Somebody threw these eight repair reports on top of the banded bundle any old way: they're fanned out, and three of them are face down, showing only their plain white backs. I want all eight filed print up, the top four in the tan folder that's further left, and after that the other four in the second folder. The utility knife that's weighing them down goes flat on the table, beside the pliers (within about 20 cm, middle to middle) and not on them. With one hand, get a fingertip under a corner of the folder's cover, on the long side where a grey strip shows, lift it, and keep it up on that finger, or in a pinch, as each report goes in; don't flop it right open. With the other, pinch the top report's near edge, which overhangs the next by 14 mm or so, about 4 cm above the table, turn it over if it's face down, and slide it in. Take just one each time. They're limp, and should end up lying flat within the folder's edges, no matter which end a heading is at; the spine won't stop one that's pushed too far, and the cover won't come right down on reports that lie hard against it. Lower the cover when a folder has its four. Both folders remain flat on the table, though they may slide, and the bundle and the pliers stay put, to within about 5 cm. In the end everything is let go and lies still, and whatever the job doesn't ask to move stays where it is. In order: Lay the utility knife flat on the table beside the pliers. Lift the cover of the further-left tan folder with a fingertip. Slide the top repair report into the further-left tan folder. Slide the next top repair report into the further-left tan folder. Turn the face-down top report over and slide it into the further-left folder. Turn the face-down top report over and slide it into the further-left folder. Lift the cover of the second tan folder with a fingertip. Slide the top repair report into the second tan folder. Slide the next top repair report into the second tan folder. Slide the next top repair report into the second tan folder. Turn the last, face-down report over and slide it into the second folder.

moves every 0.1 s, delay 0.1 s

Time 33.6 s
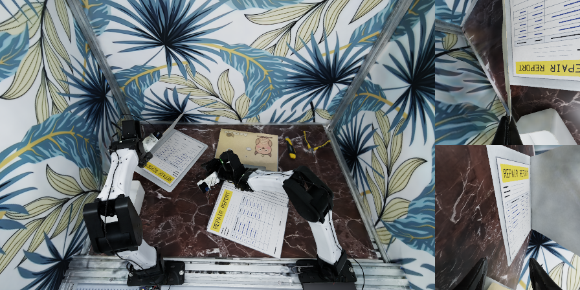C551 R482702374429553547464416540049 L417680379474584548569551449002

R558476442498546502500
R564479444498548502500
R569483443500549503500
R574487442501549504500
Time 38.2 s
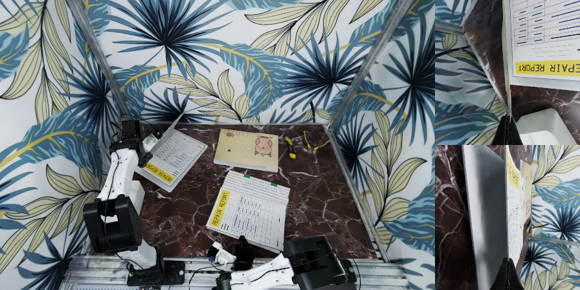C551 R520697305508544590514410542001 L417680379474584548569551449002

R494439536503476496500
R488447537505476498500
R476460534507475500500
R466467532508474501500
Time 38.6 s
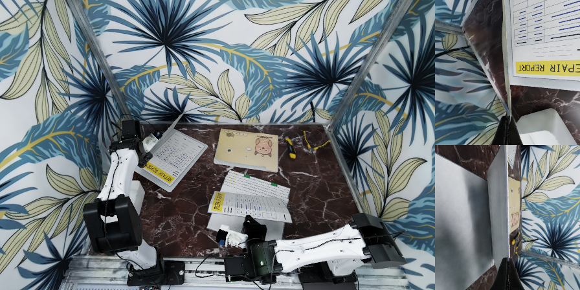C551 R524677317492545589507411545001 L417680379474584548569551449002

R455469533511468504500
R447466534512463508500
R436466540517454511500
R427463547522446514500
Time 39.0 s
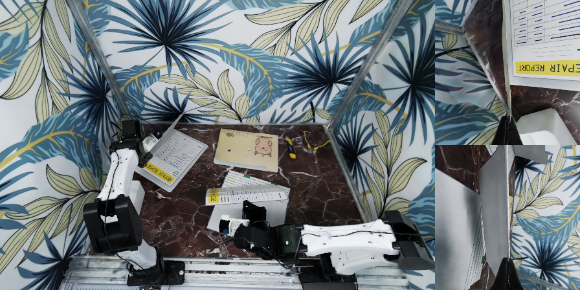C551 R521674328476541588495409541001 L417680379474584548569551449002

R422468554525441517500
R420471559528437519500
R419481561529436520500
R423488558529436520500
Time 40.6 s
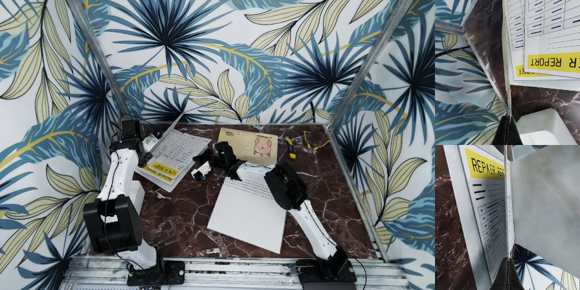C551 R466706395414536536472407525001 L417680379474584548569551449002

R474529501497495491500
R476519499500495496500
R482514495501495499500
R485510493502495501500
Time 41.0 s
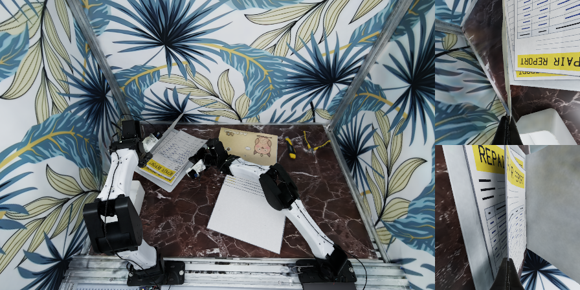C551 R461712398418546534463412530001 L417680379474584548569551449002

R487507492503495502500
R487505492504494503500
R487504493504494503500
R487504493504494504500
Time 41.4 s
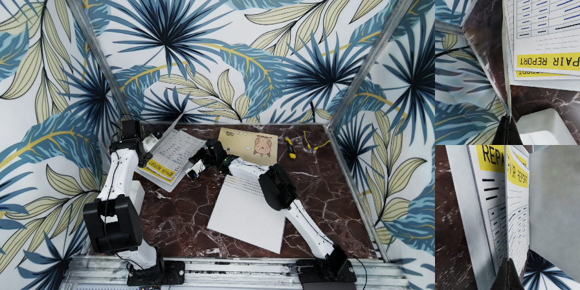C551 R461713398419548533462413531001 L417680379474584548569551449002

R488503493503495504500
R490499494503495504500
R492494496503496504500
R495492499502498503500
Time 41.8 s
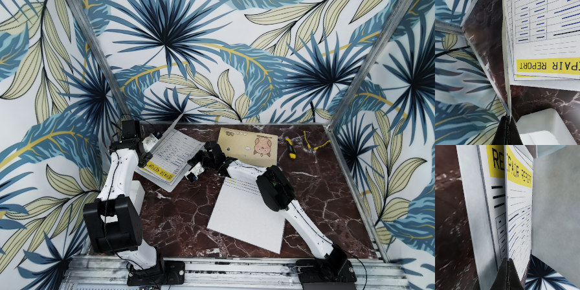C551 R459716396417546531461412528001 L417680379474584548569551449002

R498493501
R500496501
hold
hold
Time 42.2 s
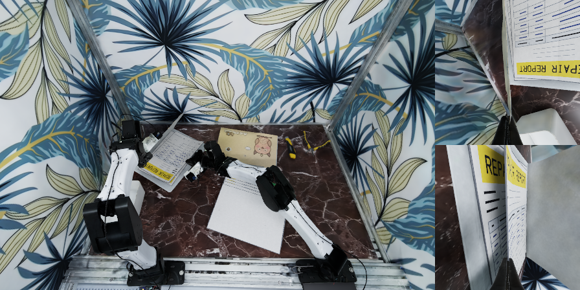C551 R457714396415544531463411526001 L417680379474584548569551449002

hold
hold
R502499501500500500540
R502498500500500500540
R507492497501500501536
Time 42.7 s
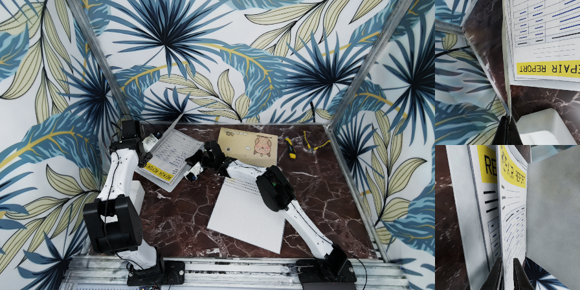C551 R457714396415544531463411526026 L417680379474584548569551449002

R512486494501500501511
R524472489501502501506
R534455487501504501500
R546443481501513501500
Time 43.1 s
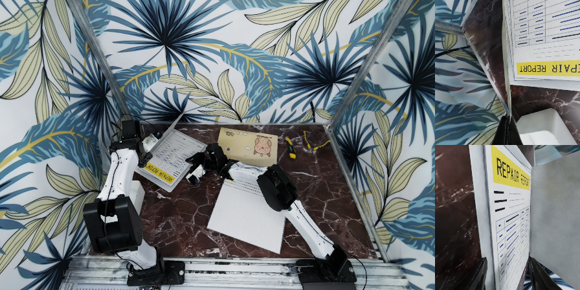C551 R461716392416546530461412527049 L417680379474584548569551449002

R552433478503521503500
R556439469502532501500
R556450462501539500500
R553466450499543499500
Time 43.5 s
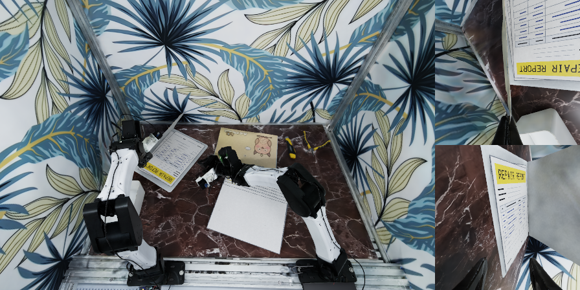C551 R478703380424550542464414536050 L417680379474584548569551449002

R556477445497545498500
R562483446497548498500
R568485447498550499500
R572489445500550500500
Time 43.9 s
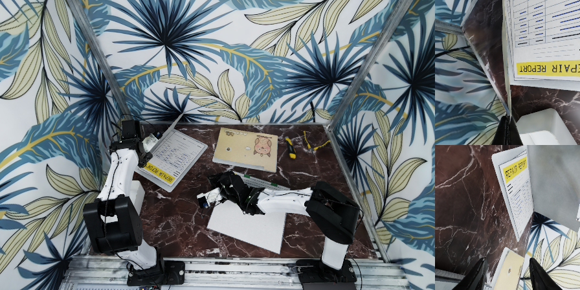C551 R490696356444554563475416549050 L417680379474584548569551449002

R576495443501550499500
R576498444503548500500
R576499445506546500500
R571499453508540500500
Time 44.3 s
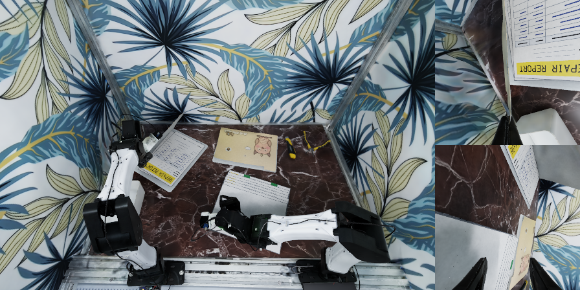C551 R503695332469556577495418557050 L417680379474584548569551449002

R563494461509535500500
R551492469510531501500
R546493472510528500500
R538497470511524499500
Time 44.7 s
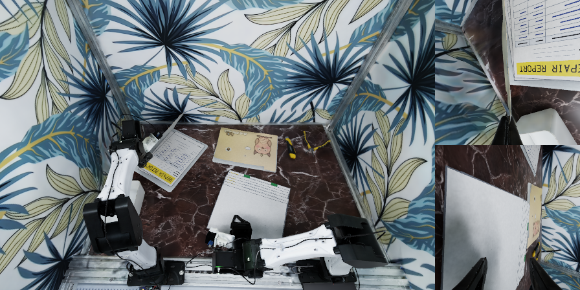C551 R514697315492556583514419556050 L417680379474584548569551449002

R530499469512520499500
R517510472513513497500
R508520476512507496500
R508523493511507492500
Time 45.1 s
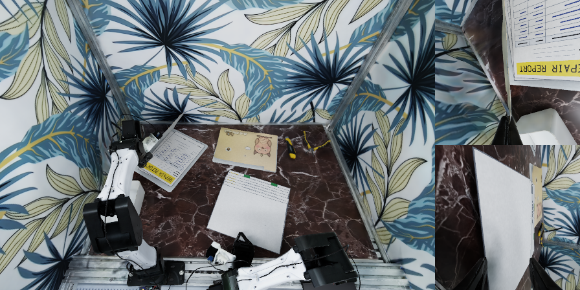C551 R517703302504551586523416549050 L417680379474584548569551449002

R509522507510508490500
R511509518509507490500
R513499523507506490500
R514490525506505491500
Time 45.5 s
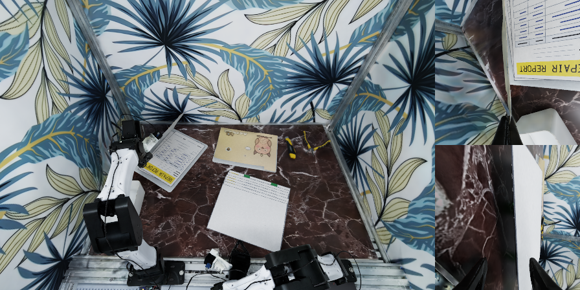C551 R517714300512546588522413543050 L417680379474584548569551449002

R513488523506504491500
R511487516506501491500
R510487511506499491500
R509487509506498491500
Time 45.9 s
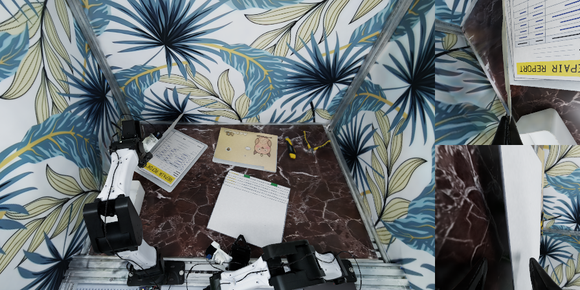C551 R519714305517546587524412542050 L417680379474584548569551449002

R509487509506498491500
R509487508506498491500
R509487508506498491500
R508488508505498491500
R507490507504499493500
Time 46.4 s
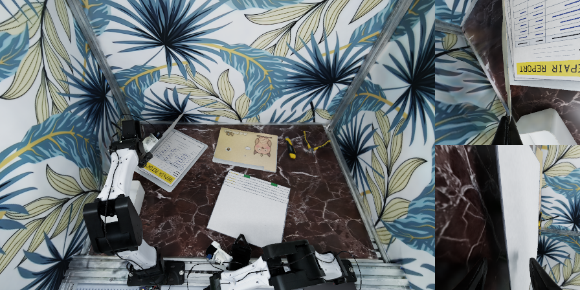C551 R519713305518544588522411540050 L417680379474584548569551449002

R506493505503499494500
R504496503502500496500
R502499501
hold
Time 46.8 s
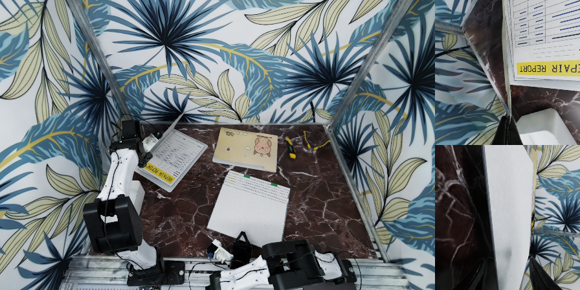C551 R520710307519540590517409537050 L417680379474584548569551449002

hold
hold
hold
hold
R499500499499500501460
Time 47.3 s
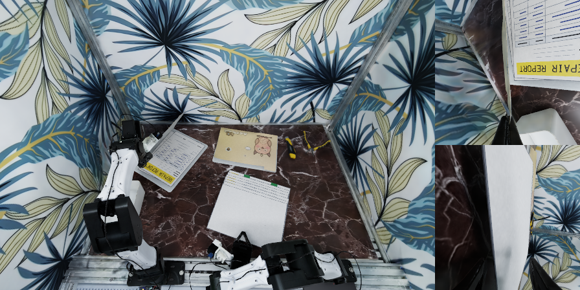C551 R521710307520540590516408537050 L417680379474584548569551449002

R499499499499500501460
R500498499499500500469
R500497499499500500490
R500489500499498498500
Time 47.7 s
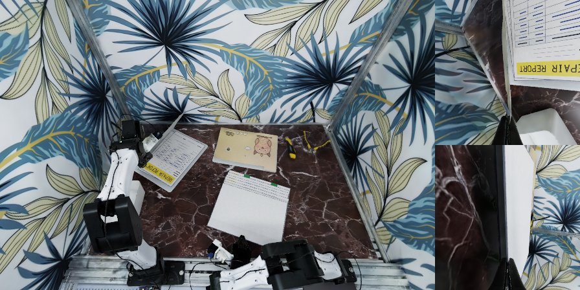C551 R521710307520539590516408537002 L417680379474584548569551449002

R500481501498497498500
R500464503496494496500
R500447506495491496500
R502431513496488496500
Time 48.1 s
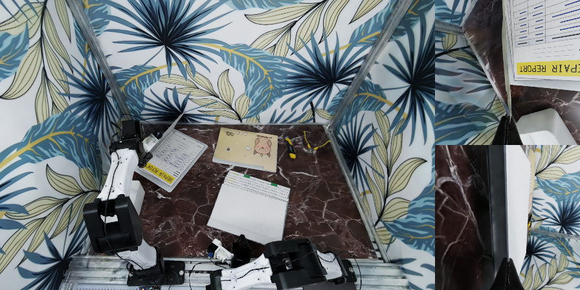C551 R521706308518541589513409539001 L417680379474584548569551449002

R503423520497485495500
R504421527499483494500
R503422531501482495500
R496422534503483504500
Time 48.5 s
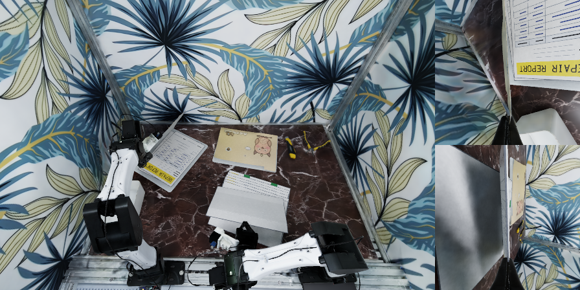C551 R522683314509545589509411545001 L417680379474584548569551449002

R490422537504484512500
R481425540505488531500
R474427543505492546500
R465440541501497562500
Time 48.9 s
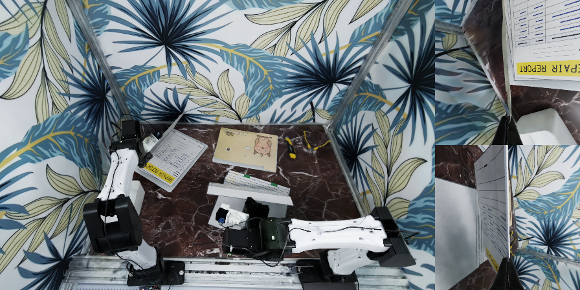C551 R524661327494544590519412544001 L417680379474584548569551449002

R457450538497499574500
R452464533492499580500
R451470530489499585500
R452470527485499588500
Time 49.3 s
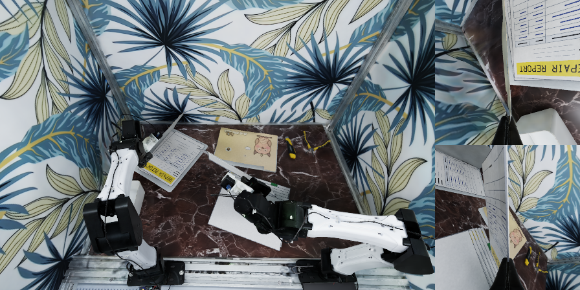C551 R519655341477538589566438543001 L417680379474584548569551449002

R452469526483498589500
R452473525479497588500
R453477524477495586500
R455478523474494585500
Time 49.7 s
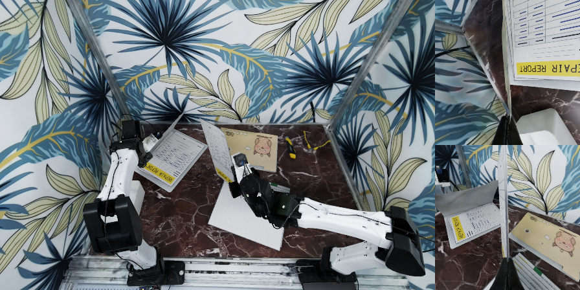C551 R510658351459531586591505541001 L417680379474584548569551449002

R457477522472493584500
R458477520470492582500
R459477519469490580500
R460480518470487575500
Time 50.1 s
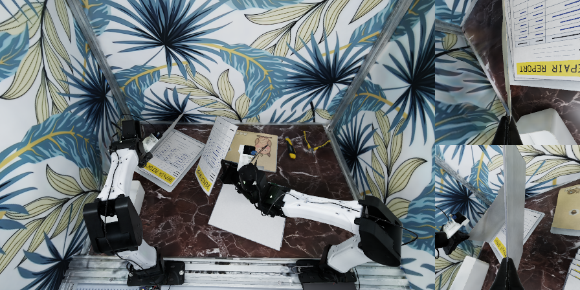C551 R500664361445524580565572524001 L417680379474584548569551449002

R461483518472485570500
R463493519481483558500
R464500519490481547500
R468503517501483533500
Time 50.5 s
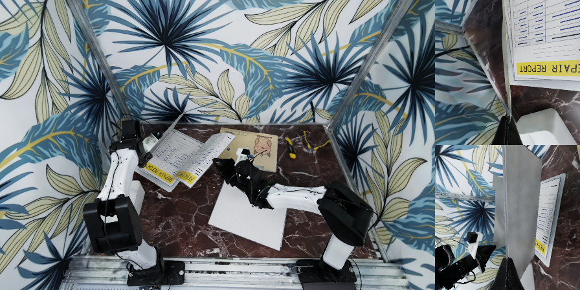C551 R492678371433517572519598494001 L417680379474584548569551449002

R472500514509485523500
R478484508512488518500
R482475506513491515500
R486464501513493513500
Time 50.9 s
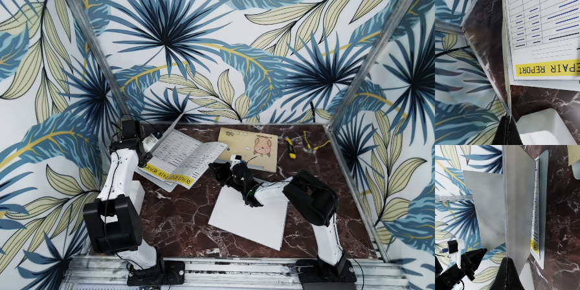C551 R487695377426516565509599486001 L417680379474584548569551449002

R488459500513494513500
R490458498512495512500
R491460498512495511500
R491462498511495510500
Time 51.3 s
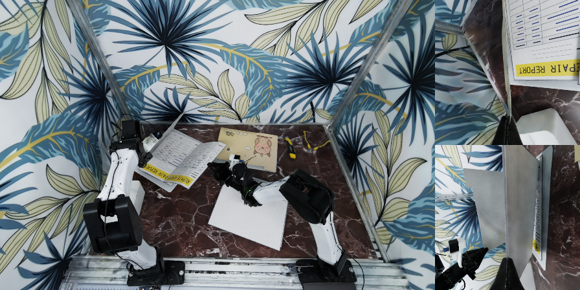C551 R486695377425513564507599487001 L417680379474584548569551449002

R491462498511495510500
R493465498511496510500
R495470499510498508500
R498477499508499506500
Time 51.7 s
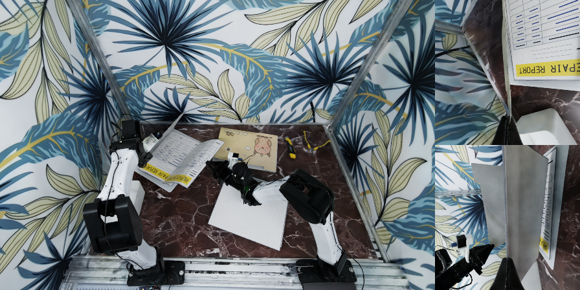C551 R484690377422507562502600491001 L417680379474584548569551449002

R499484500506500504500
R499490500504500502500
R500494500
R500497500
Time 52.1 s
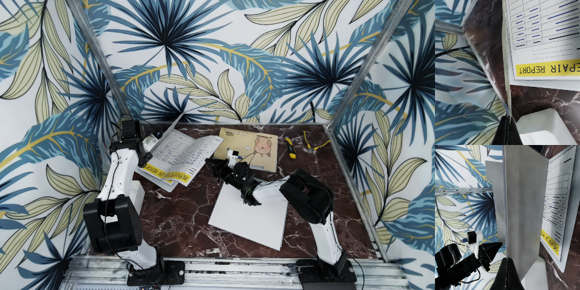C551 R483686377421500562498600497001 L417680379474584548569551449002

hold
hold
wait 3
R497506502498500498500
R493512505497501497500
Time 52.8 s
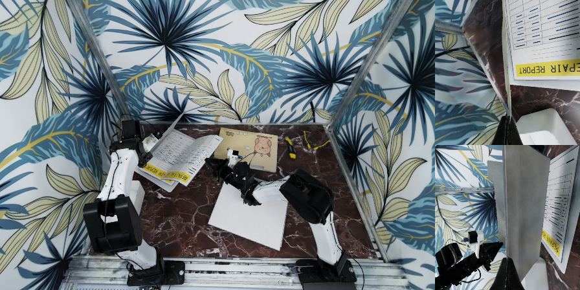C551 R483685377421500562498600498001 L417680379474584548569551449002

R482523512495501494500
R474538517493501490500
R466558521489501485500
R463571520487501482500
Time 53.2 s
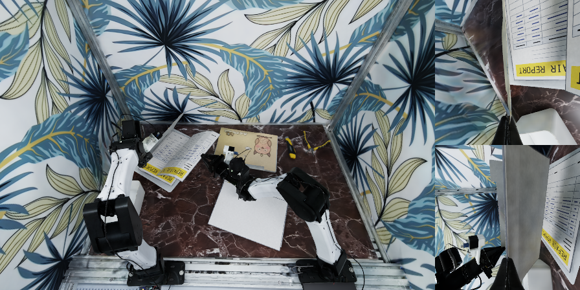C551 R478685382422500562499600498001 L417680379474584548569551449002

R464572517486501480500
R469571513485501479500
R477567510485501478500
R482565507485501477500
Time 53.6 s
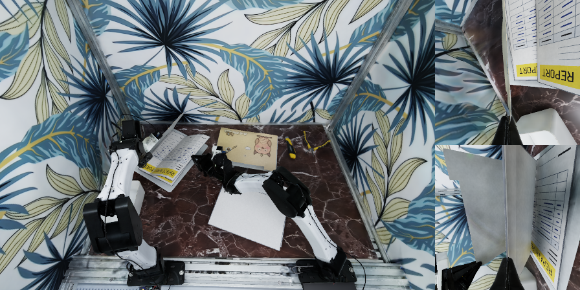C551 R466698390422515561511599490001 L417680379474584548569551449002

R485563505486501478500
R486562504486500478500
R488552502489500483500
R490542501492500488500
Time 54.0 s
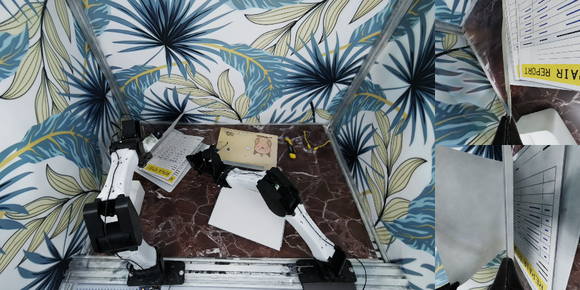C551 R459706395425530559524595482001 L417680379474584548569551449002

R496535497494501491500
R499530495495501493500
R501528493496501493500
R501526494496501494500
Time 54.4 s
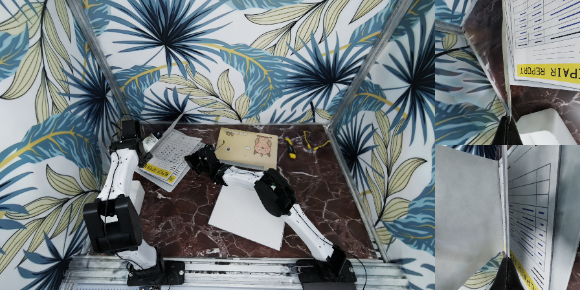C551 R457709396427535558528594479001 L417680379474584548569551449002

R500525494496501495500
R500524494497501495500
R500522495497501496500
R501516496498500497500
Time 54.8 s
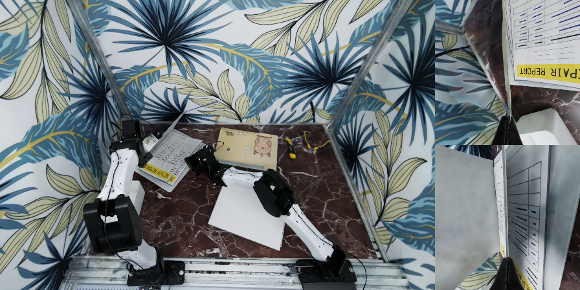C551 R457712395428538558531593478001 L417680379474584548569551449002

R501508499
hold
R501498501
hold
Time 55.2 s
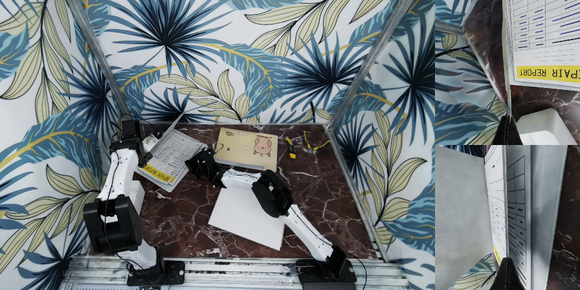C551 R457716394429541557533591476001 L417680379474584548569551449002

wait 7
R501498500500500500540
R501497500500500501540
R506491496501500501535
R512485493501500501511
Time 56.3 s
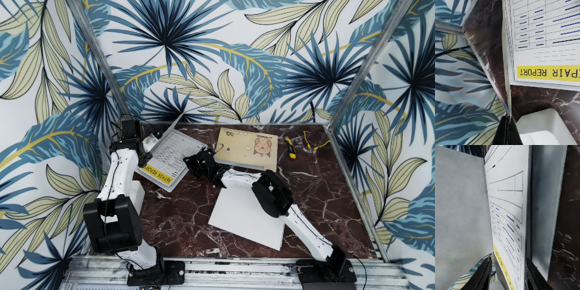C551 R457717394429541557533591476041 L417680379474584548569551449002

R523468488504500499506
R533455484506500497500
R544443476519499486500
R551434471531498477500
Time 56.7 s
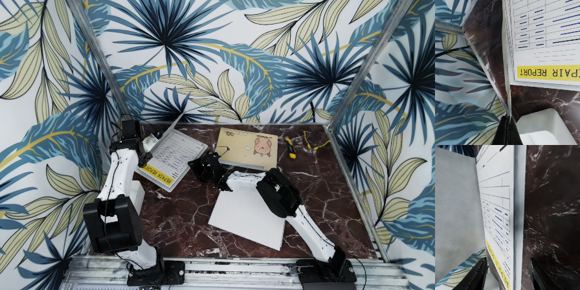C551 R466716387431546556540589476049 L417680379474584548569551449002

R554440462541494461500
R552451454547491449500
R548466444545487438500
R551480440541487431500
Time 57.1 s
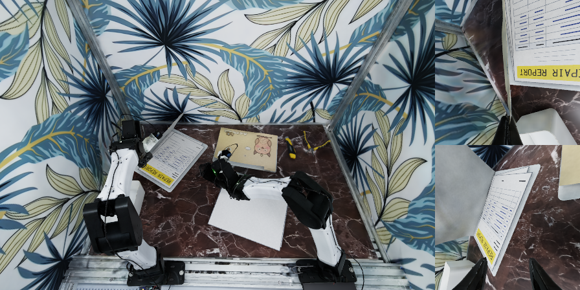C551 R483701373443547567570571509049 L417680379474584548569551449002

R558488441536487426500
R565490442533488424500
R570492440528489422500
R573493437525490422500
